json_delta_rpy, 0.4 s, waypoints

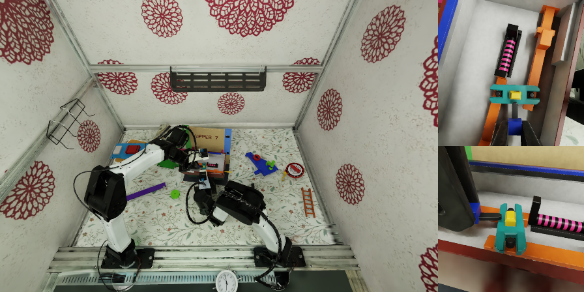R 346 5 74, 99 7 -11, 7 -100 5, 12. L 363 43 137, 15 -52 -84, -99 -11 -11, 11. Camera -130 -64 879, 64 0 -77, -1 -100 0

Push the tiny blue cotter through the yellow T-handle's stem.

{"right": {"position": {"x": 0.0, "y": 0.0, "z": -0.5}, "rotation": {"roll": -0.2, "pitch": 0.1, "yaw": 0.0}, "grip": 0.00}, "left": {"position": {"x": -0.2, "y": 0.4, "z": -3.3}, "rotation": {"roll": -0.6, "pitch": -0.2, "yaw": -0.3}, "grip": 0.00}}
